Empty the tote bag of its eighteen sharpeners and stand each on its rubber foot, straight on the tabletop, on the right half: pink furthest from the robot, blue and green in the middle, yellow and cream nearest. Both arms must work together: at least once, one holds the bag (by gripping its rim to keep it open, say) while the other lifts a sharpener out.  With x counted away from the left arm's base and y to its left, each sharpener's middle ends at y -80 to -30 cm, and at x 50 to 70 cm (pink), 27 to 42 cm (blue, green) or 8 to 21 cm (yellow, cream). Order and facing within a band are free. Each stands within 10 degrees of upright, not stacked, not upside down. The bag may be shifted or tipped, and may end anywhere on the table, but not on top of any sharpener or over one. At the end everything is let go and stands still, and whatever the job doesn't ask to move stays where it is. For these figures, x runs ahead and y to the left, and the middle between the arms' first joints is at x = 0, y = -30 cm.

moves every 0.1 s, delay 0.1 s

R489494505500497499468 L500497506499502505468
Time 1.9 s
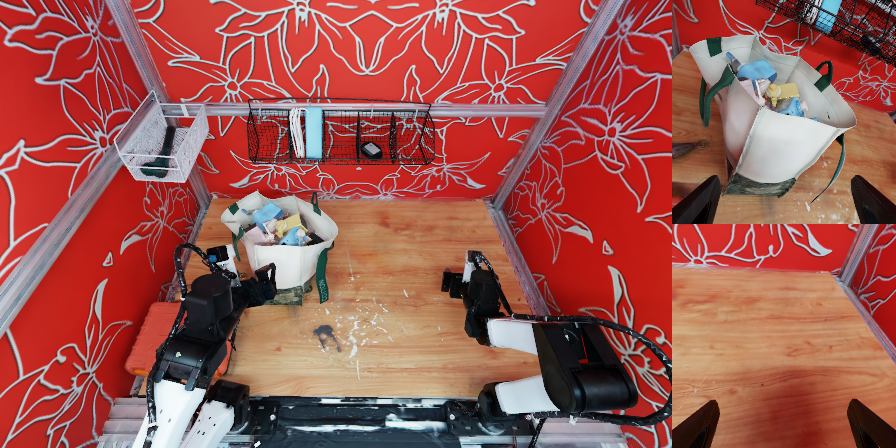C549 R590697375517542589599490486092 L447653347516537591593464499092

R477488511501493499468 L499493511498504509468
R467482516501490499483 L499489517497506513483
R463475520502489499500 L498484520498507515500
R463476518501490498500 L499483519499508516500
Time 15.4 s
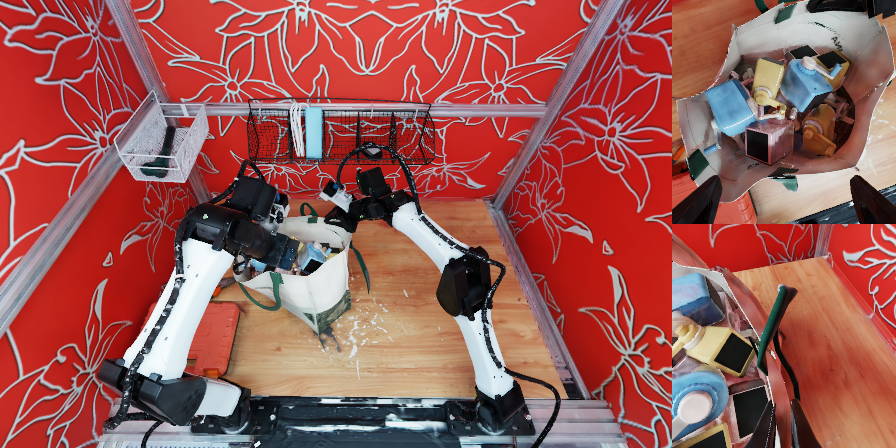C549 R486670401420556521527501596010 L459645354515589543594501467091

R505502497
R505502497
R506502497 L497505504495500497488
R505502497 L493510506491500494488
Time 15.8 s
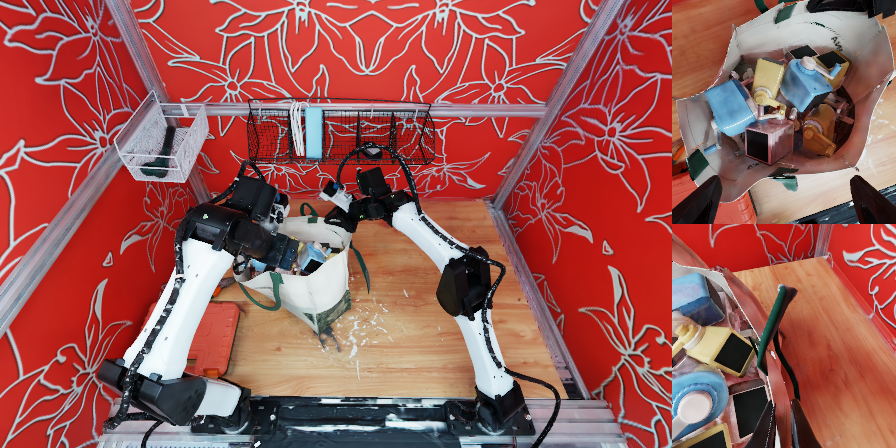C549 R486670401420556521527501596010 L460646354515589543594500466089

R505502497 L487517512487500492493
R505502497 L484520511486501491500
R505502497 L487518509487503491500
R506502497 L492513504489505492500
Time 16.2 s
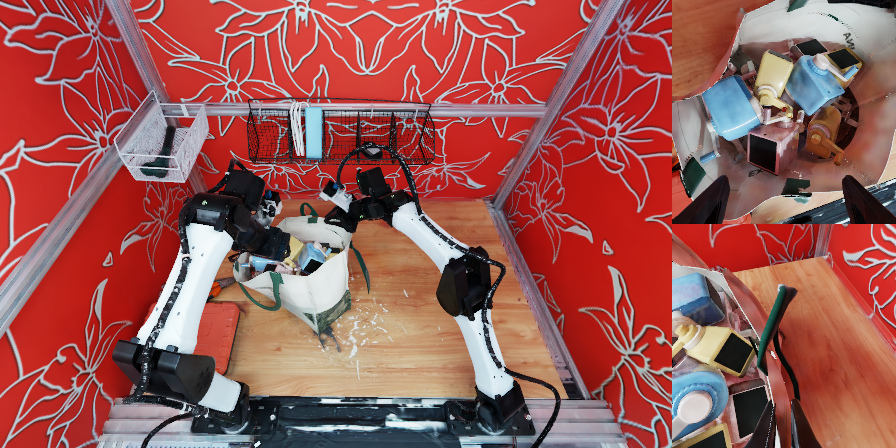C549 R486670401420556521527501596010 L455651359520592533595490471080

R505502497 L494508502491505494500
R505502497 L495506500493505495500
R505502497 L495506499493504496500
R505502497 L495506497494503496500
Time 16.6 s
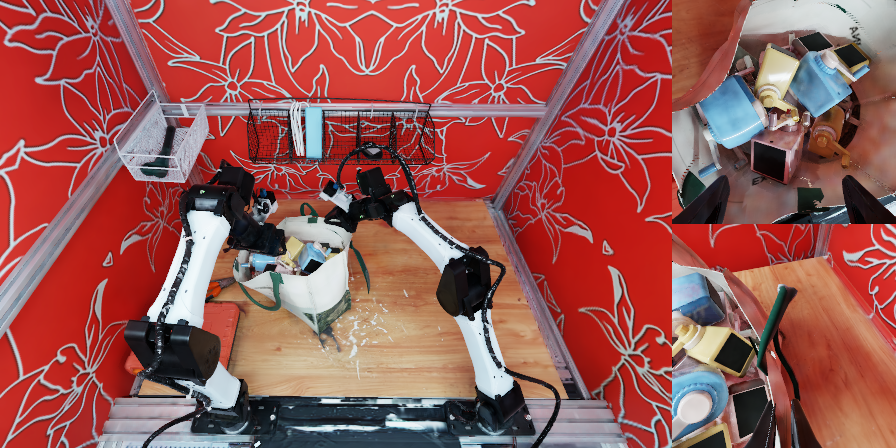C549 R486670401420556521527501596010 L452655362526593525594482470080

R505502497 L495505498494503497500
R505502497 L494505498494503497500
R505502497 L494505498494502497500
R505502497 L495505497495502498500
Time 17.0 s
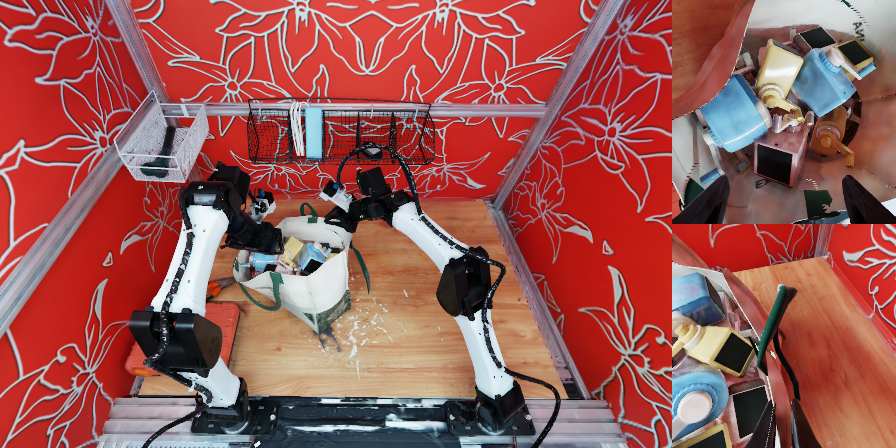C549 R486670401420556521527501596010 L451657364529593521593479469080

R505502497 L497502495496502498500
R505502497 L499500494497502498500
R505502497 L499499494497501498500
R505502497 L499499495
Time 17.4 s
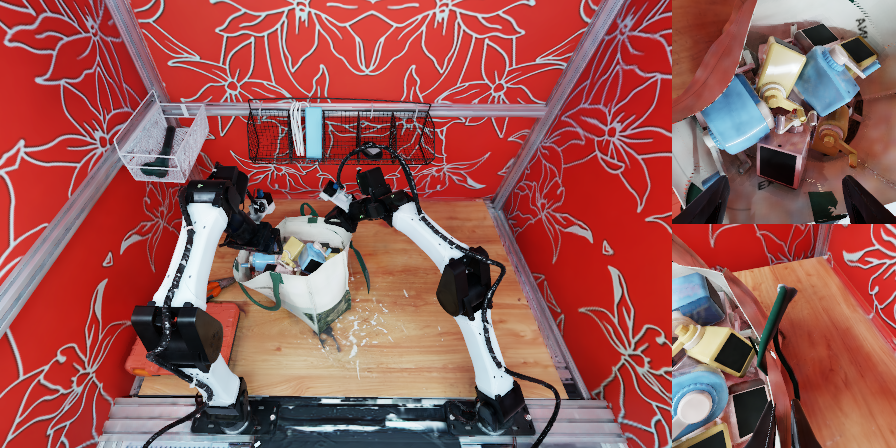C549 R486670401420556521527501596010 L450658364530594519592477468080

R505502497 L498500495
R505502497 L499500496
R505502497 L499501496
R505502497 L500500498
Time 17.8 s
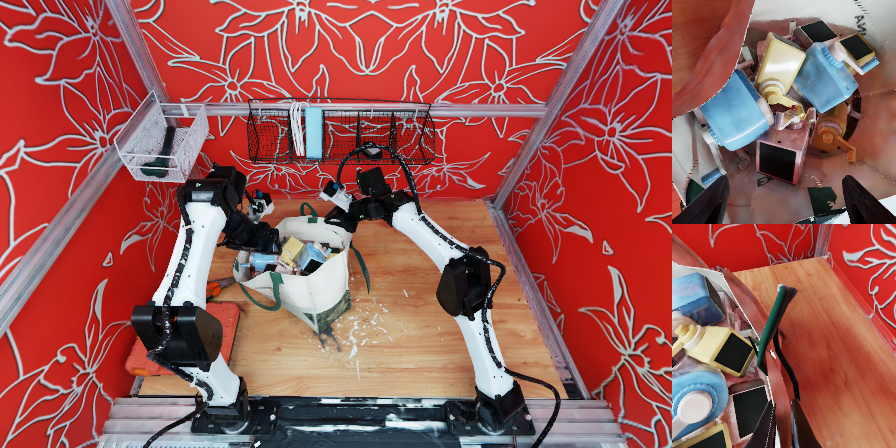C549 R486670401420556521527501596010 L450658363531594517592476469080

R505502497
R505502497
R505502497
R505502497
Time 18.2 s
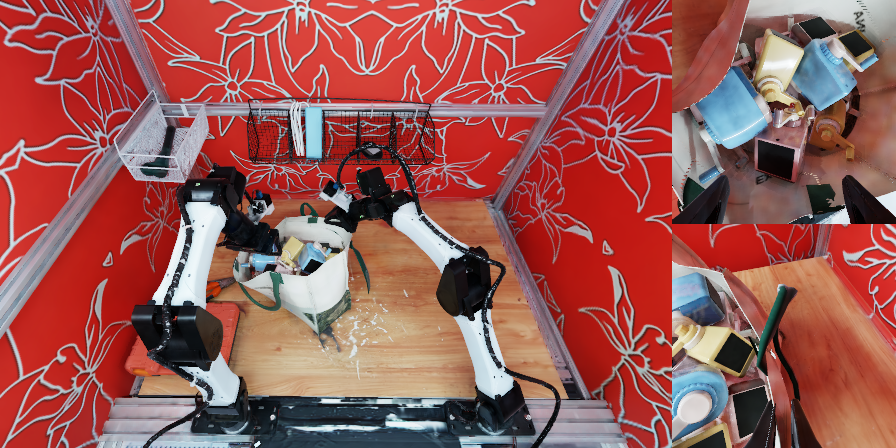C549 R486670401420556521527501596010 L450658363531594516592475469080

R505502497 L498504498499498498493
R505502497 L496508495496497495493
R505502497 L497514494494497495500
R505502497 L500517493492497495500
R505502497 L505520494492499497500
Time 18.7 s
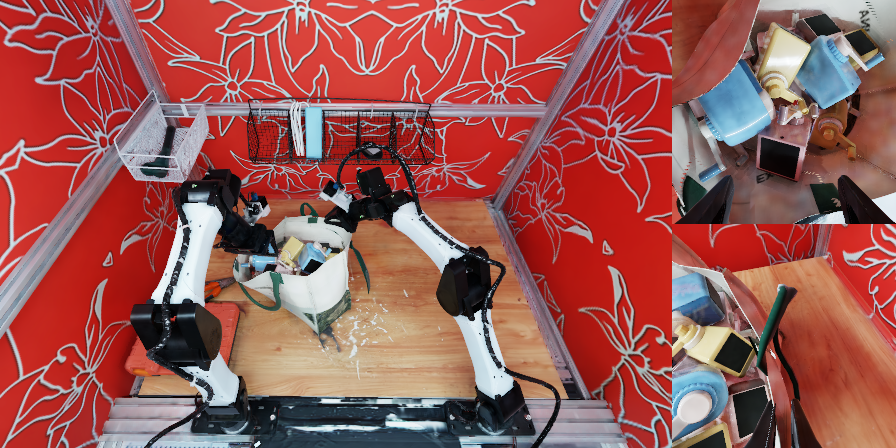C549 R486670401420556521527501596010 L448660362534593514592471472073

R505502497 L507523496492499498500
R505502497 L508528497493499499500
R505502497 L508528499495499499500
R505502497 L507522501
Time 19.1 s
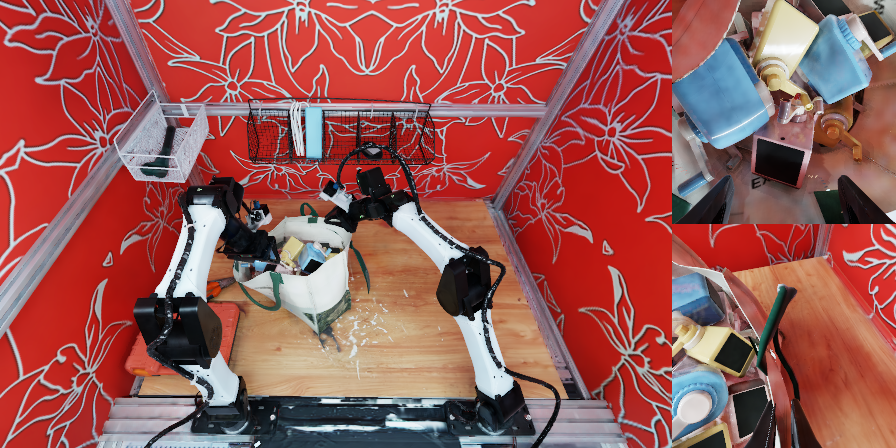C549 R486670401420556521527501596010 L449666360535593507591467475073

R505502497 L508517502
R505502497 L508515502
R505502497 L508515501
R505502497 L508512500
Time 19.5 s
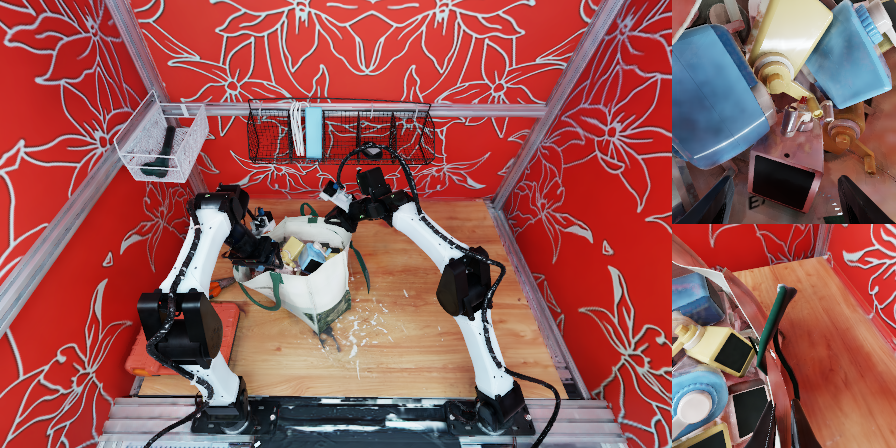C549 R486670401420556522527501596010 L450672360536593505591466476073

R505502497 L506507500
R505502497 L506506499
R505502497 L506506499
R505502497 L507507498
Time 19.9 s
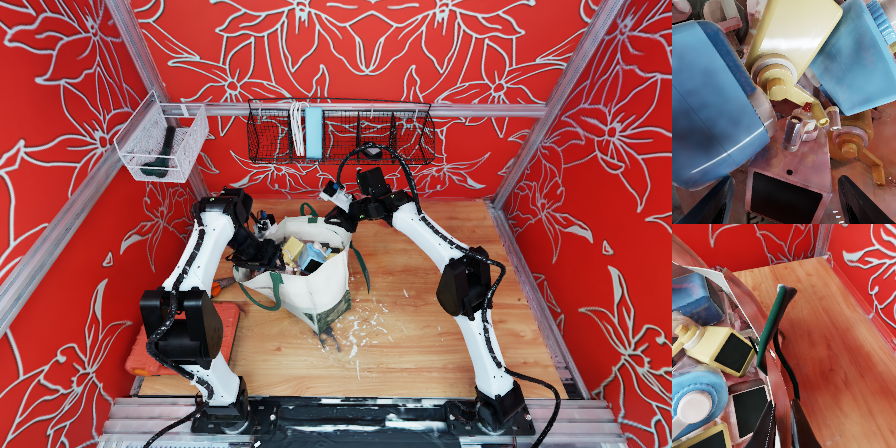C549 R486670401420556522527501596010 L451675360536593504591466476073

R505502497 L506506498
R505502497 L505502498
R505502497 L504499499
R505502497 L504498499
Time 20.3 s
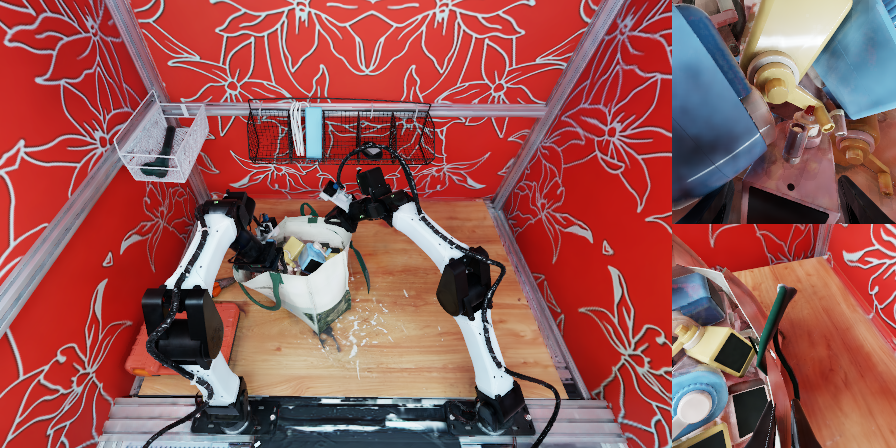C549 R486670401420556522527501596010 L452677360536593504591466476073

R505502497 L504498498
R505502497 L504498498
R505502497 L503498498
R505502497 L501498499
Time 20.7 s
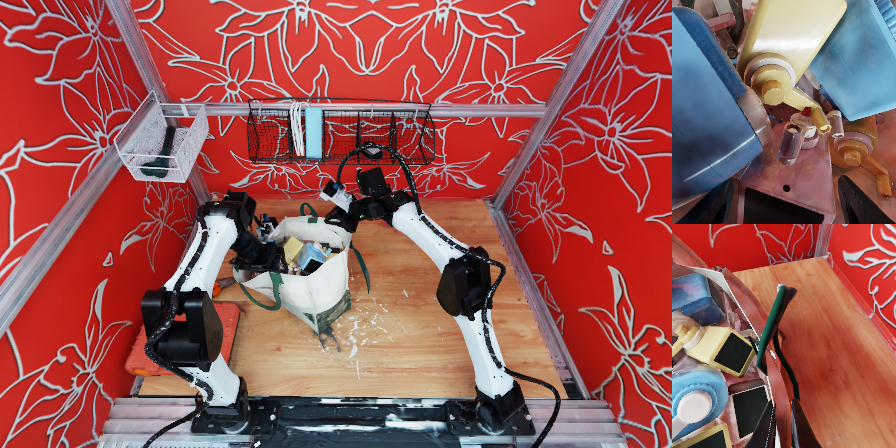C549 R486670401420556522527501596010 L453677360536593505591466476073

R505502497 L500500499
R505502497
R505502497
R505502497
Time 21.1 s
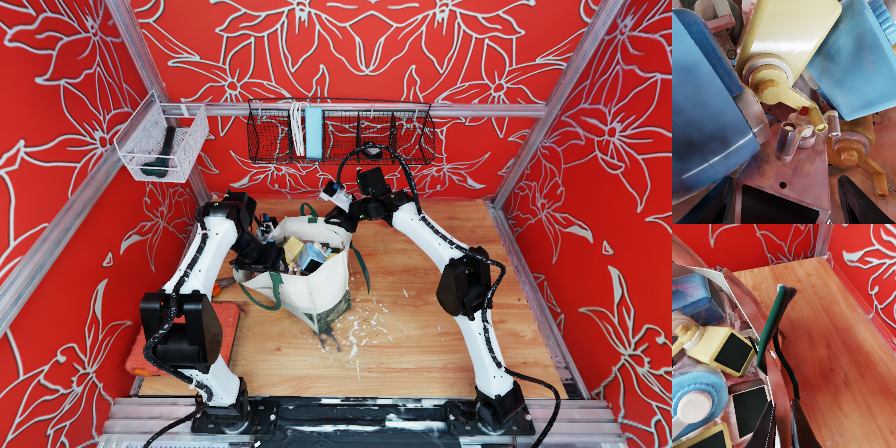C549 R486670401420556522527501596010 L453677360536593506591466476073

R505502497
R505502497
R505502497 L500500499500500500460
R505502497 L500500499500500500460
R505502497 L501500499500501500460
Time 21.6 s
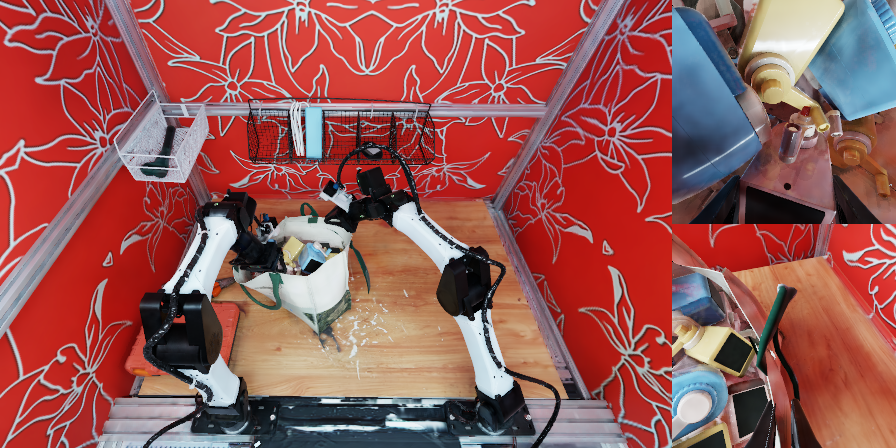C549 R486670401420557521527501596010 L453677360536593506591467476062

R505502497 L501500499500500500460
R505502497 L501500499500500500460
R505502497
R505502497
R505502497
R505502497
R505502497
R505502497
R505502497
R504502497
R504502497 L500496502
R505502497 L500491504
R504502497 L500484508
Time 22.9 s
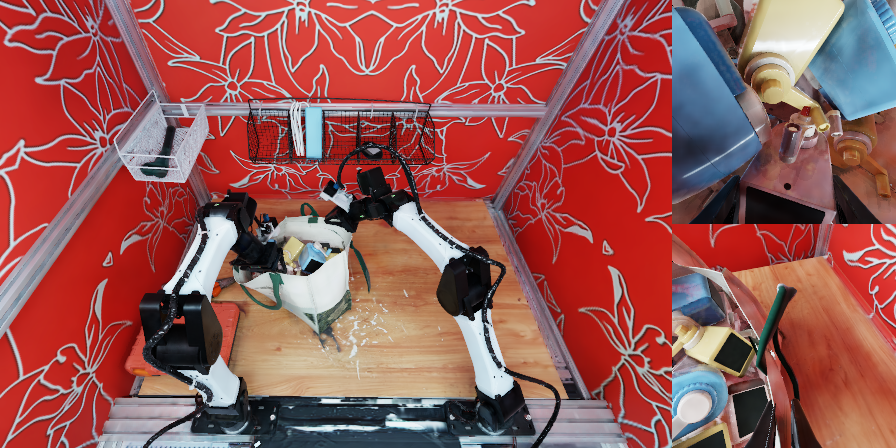C549 R486670401420556521527502596010 L453677360536593506591467476062

R504502497 L499478512
R504502497 L498480514
R504502497 L497485512
R504502497 L497492509
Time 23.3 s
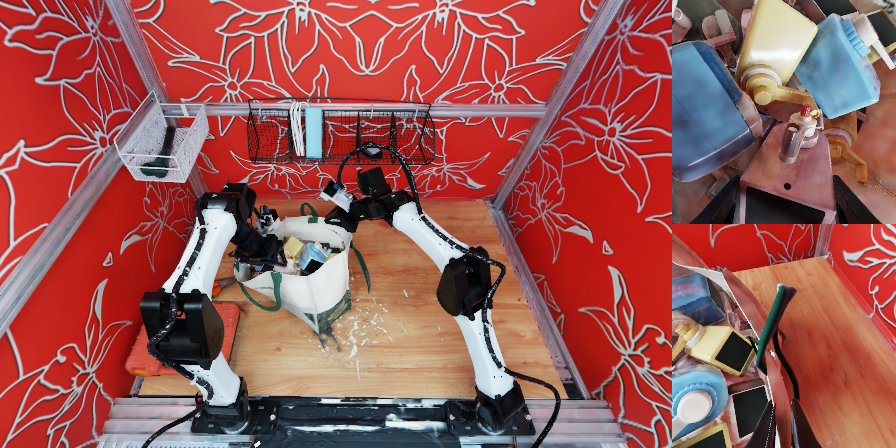C549 R486670401420556521527502596010 L454670362536593506591467476062

R504502497 L497496509
R504502497 L497498509
R504502497 L498499509
R504502497 L498499509
R504502497 L497499509
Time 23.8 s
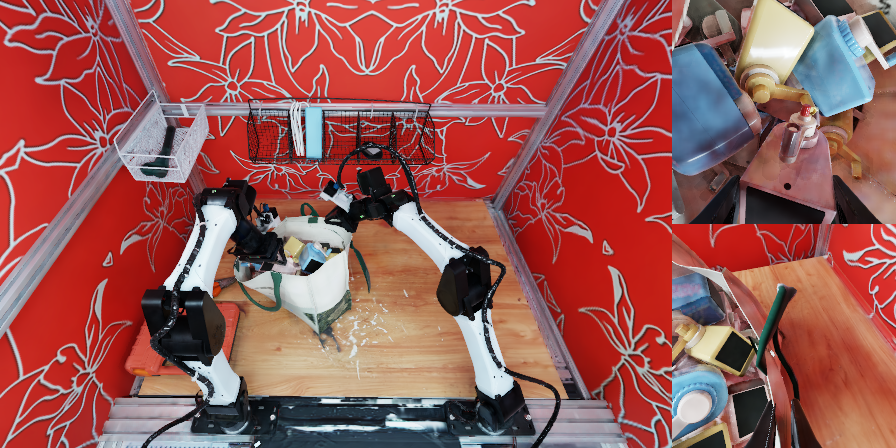C549 R486670401420556521527502596010 L454669362535593505591467476062

R504502497 L497499509
R504502497 L498499508
R504502497 L499499508503500500490
R504502497 L499499507503500500490
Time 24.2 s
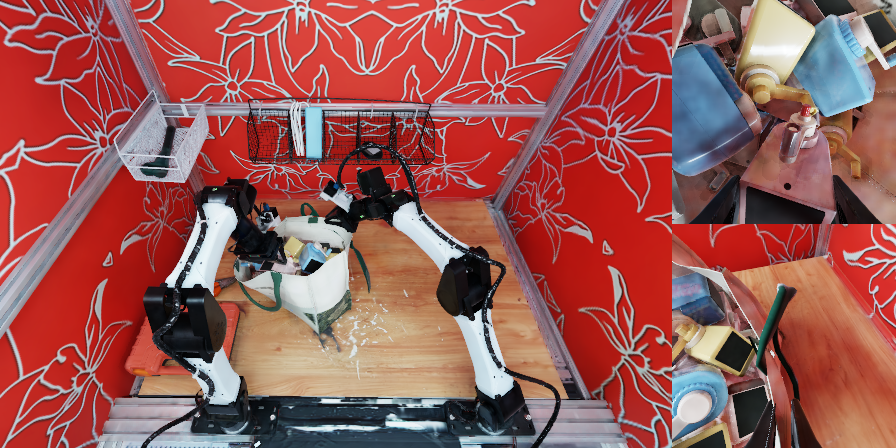C549 R486670401420557521527502596010 L454669362535593503591466477062

R504502497 L499499507503500500490
R504502497 L499499506503500500490
R504502497 L499499506503500500490
R504502497 L500499505
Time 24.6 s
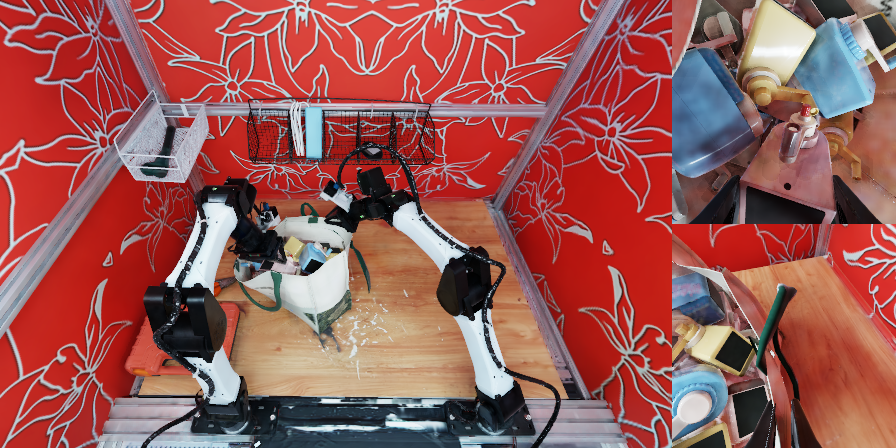C549 R486670401420557521527502596010 L453669362535593504591466477062

R504502497 L500499504
R504502497 L501500502
R504502497
R504502497
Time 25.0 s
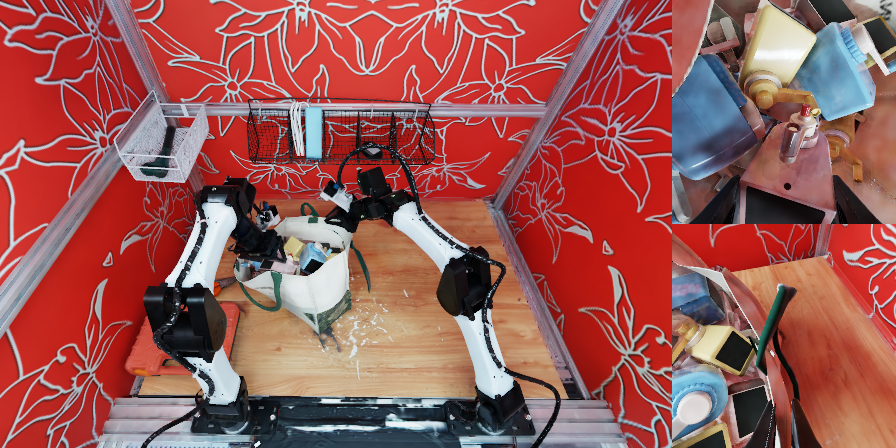C549 R486670401420557521527502596010 L453669363535593505591467476062

R504502497
R504502496
R504502496
R504502496
R504502496
R504502496 L500489505503499497490
R504502496 L500478509506498495490
R504502496 L500465515510497492490
